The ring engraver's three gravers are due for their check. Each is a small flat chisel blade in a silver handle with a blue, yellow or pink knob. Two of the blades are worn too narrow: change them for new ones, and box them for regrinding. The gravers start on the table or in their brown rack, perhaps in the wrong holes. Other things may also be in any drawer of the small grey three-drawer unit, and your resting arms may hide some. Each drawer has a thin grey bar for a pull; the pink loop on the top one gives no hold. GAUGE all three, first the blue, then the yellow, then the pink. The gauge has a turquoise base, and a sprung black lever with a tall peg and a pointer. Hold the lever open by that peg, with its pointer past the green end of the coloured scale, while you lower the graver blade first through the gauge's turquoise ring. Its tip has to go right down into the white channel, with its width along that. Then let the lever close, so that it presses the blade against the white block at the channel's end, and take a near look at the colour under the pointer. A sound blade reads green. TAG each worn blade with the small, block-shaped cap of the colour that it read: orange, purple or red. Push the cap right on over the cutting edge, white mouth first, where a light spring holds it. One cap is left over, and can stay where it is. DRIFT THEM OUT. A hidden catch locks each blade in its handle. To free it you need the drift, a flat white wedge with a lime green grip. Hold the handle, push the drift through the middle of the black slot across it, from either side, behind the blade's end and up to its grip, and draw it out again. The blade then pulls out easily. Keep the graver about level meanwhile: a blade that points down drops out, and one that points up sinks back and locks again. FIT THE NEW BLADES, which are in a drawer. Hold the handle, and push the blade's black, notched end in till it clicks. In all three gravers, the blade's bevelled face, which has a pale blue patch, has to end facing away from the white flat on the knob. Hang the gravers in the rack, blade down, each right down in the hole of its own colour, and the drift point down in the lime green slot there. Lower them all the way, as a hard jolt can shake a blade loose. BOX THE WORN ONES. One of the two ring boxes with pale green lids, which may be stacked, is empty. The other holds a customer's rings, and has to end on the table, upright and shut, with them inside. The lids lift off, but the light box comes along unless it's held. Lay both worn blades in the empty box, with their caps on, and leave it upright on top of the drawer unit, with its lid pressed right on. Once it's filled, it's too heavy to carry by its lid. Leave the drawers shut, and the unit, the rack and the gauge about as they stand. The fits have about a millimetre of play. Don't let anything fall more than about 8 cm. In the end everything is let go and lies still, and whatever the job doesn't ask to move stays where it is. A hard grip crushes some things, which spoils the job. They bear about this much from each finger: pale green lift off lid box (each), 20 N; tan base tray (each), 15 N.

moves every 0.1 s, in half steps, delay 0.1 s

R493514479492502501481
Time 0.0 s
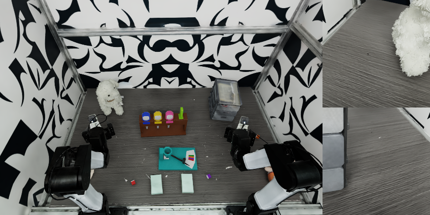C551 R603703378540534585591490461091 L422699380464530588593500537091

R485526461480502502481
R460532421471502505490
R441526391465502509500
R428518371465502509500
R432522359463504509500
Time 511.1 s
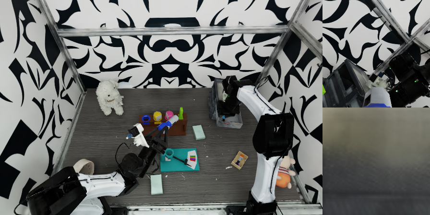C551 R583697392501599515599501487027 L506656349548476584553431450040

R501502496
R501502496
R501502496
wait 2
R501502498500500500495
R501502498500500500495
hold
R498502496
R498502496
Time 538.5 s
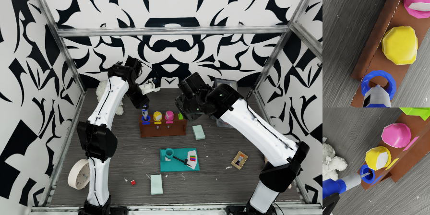C551 R520645366471579554554560441029 L484669388531593518546501411040

L503496500507500501490
L502494497
L502490497507500501490
L502490497507500501490
L502490494507500501490
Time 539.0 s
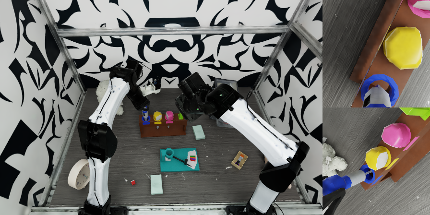C551 R520645366471579554554560441029 L484672389531594517547501412040

L502490491506502502490
L502490491
L502486491506502502490
L502488491
L503488492504502501490
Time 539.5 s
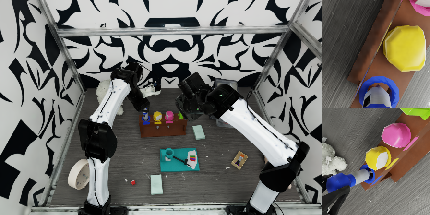C551 R520645366471579554554560441029 L484675389530594516547500412040

L503492492
L503494492503502502490
L503498492
L502500494500502503490
L502500494
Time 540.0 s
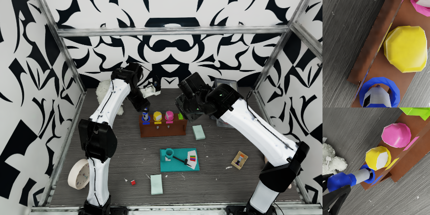C551 R520645366471579554554560441029 L484676389530594516547500412040

L502498494
L502498494
L503498492
L503498492
L503498492
L499498494
L498498496
L498498496
L498498496
L499498494
L498496496
L500494497
